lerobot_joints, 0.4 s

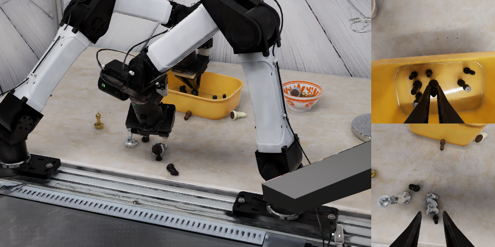R joints 78 105 63 -37 32 69, 167 25 59, 56 5 -82, 10 -100 0, 42. L joints -32 138 115 -46 -5 -16, 480 30 47, 35 -10 -93, -25 -97 1, 11. Camera -965 -406 731, 84 27 -47, 30 -95 0
{"right_j1.pos": 77.6, "right_j2.pos": 105.0, "right_j3.pos": 63.2, "right_j4.pos": -36.7, "right_j5.pos": 31.9, "right_j6.pos": 68.7, "right_grip.pos": 44, "left_j1.pos": -31.7, "left_j2.pos": 138.1, "left_j3.pos": 115.3, "left_j4.pos": -46.4, "left_j5.pos": -4.8, "left_j6.pos": -16.3, "left_grip.pos": 11}

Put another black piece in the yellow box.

{"right_j1.pos": 77.8, "right_j2.pos": 104.9, "right_j3.pos": 63.1, "right_j4.pos": -36.6, "right_j5.pos": 32.4, "right_j6.pos": 68.8, "right_grip.pos": 44, "left_j1.pos": -31.9, "left_j2.pos": 138.6, "left_j3.pos": 114.3, "left_j4.pos": -46.3, "left_j5.pos": -4.7, "left_j6.pos": -16.1, "left_grip.pos": 0}
